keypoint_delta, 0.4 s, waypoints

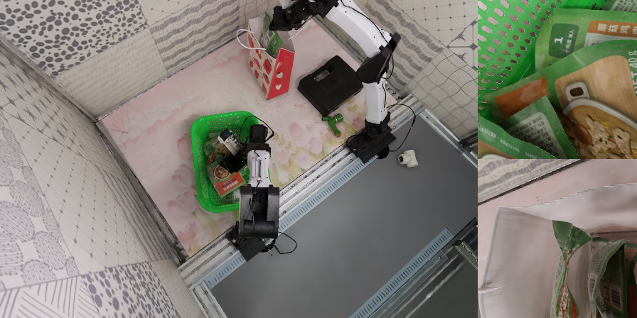R 126 754 737, -51 80 31, 84 39 36, 3. L -39 967 311, -62 76 18, 61 33 72, 59. Camera 1033, 1 95 31, 100 -1 0

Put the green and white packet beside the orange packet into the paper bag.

R497516503512509494505505490 L498502500503502503497499496
